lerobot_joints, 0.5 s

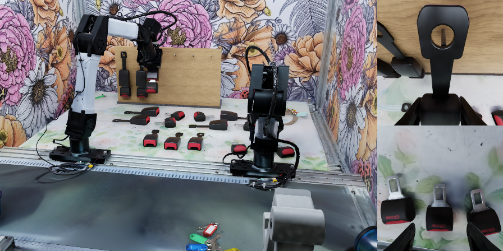R joints -3 40 27 -58 -5 -14, 142 -303 67, 30 6 -95, 18 -98 0, 67. L joints -19 107 93 -33 -14 -16, 495 170 211, 72 1 -70, 3 -100 1, 47. Camera -1079 -254 595, 91 16 -38, 17 -99 0
{"right_j1.pos": -2.8, "right_j2.pos": 40.3, "right_j3.pos": 27.0, "right_j4.pos": -58.3, "right_j5.pos": -4.8, "right_j6.pos": -13.6, "right_grip.pos": 73, "left_j1.pos": -19.4, "left_j2.pos": 107.0, "left_j3.pos": 93.5, "left_j4.pos": -33.1, "left_j5.pos": -14.3, "left_j6.pos": -16.1, "left_grip.pos": 51}

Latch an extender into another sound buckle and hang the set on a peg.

{"right_j1.pos": -2.6, "right_j2.pos": 38.2, "right_j3.pos": 19.4, "right_j4.pos": -52.5, "right_j5.pos": -4.4, "right_j6.pos": -13.1, "right_grip.pos": 74, "left_j1.pos": -19.4, "left_j2.pos": 108.7, "left_j3.pos": 93.8, "left_j4.pos": -33.2, "left_j5.pos": -14.4, "left_j6.pos": -16.0, "left_grip.pos": 3}
